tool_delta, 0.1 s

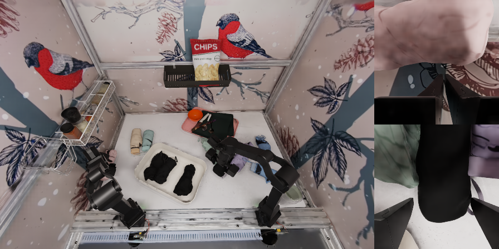R 180 831 382, 0 100 0, 73 0 -68, 72. L -526 819 350, -59 79 16, -8 14 -99, 3. Camera 875, -1 76 65, 100 1 0

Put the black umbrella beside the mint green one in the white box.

R500500514500500501501 L501500510502503499502
